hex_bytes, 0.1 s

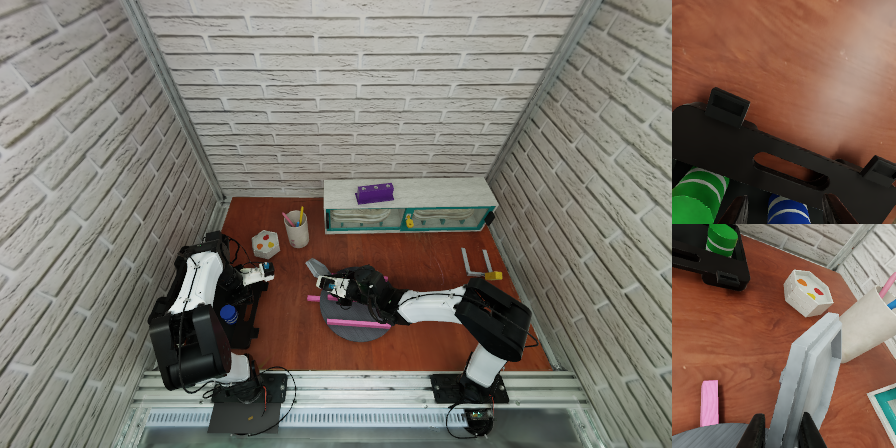R -28 768 391, -78 39 48, 27 -49 83, 18. L -269 777 351, 19 98 5, 39 -3 -92, 45. Camera 879, 0 78 63, 100 0 0

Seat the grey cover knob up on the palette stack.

7DF83F7E3819824889FFF89C80681D7E88817947D4
